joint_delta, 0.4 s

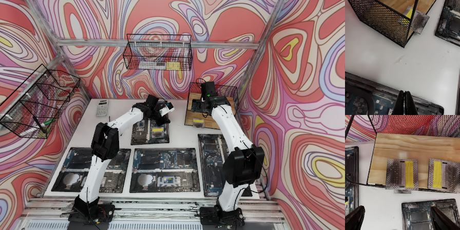R joints 11 104 103 -51 8 13, 474 -233 238, 63 -3 -77, -8 -100 -3, 93. L joints -27 138 120 -38 32 27, 489 -38 87, 19 -68 -71, -91 -40 14, 0. Camera -85 -71 846, 64 1 -77, 2 -100 1

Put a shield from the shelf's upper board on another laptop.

R481623649423490485501 L500500499502500500500
